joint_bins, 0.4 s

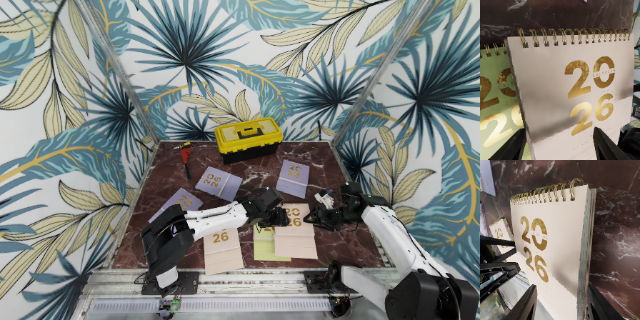R joints -9 67 46 -67 -36 1, 189 -234 117, 10 58 -81, -14 -80 -59, 51. L joints -59 104 70 -19 15 -58, 198 -118 96, 5 -64 -77, -13 -77 63, 69. Camera -35 58 797, 62 -2 -78, -1 -100 1

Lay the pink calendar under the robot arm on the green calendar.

180 144 128 161 131 156 138 137 93 81 144 125 126 186
